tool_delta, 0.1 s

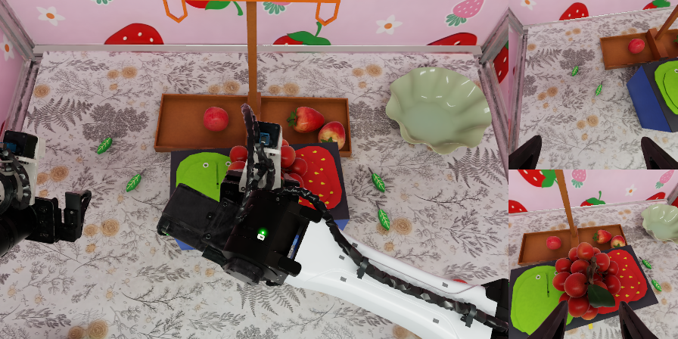R 13 580 261, 17 61 77, 98 -3 -19, 51. L -310 604 250, 12 71 70, 98 1 -17, 96. Camera 867, -1 90 43, 100 1 0

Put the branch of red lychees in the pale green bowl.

R510501496500505504499 L500500500
